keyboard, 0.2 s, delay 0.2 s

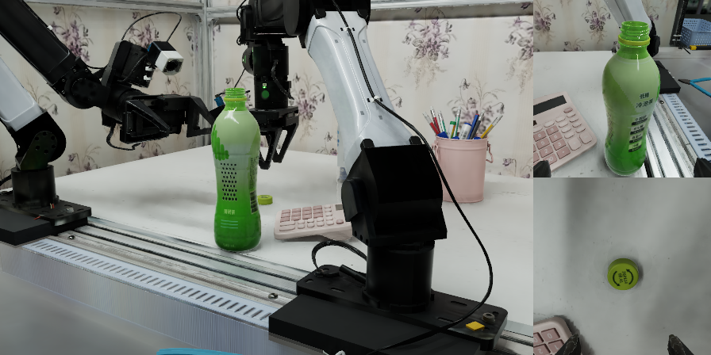R 8 182 945, 1 100 0, 39 0 92, 53. L -116 109 808, 74 15 -66, -67 -3 -75, 90. Camera 265, 0 22 97, 100 0 0

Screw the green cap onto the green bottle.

R> a3 f6 w1 q2
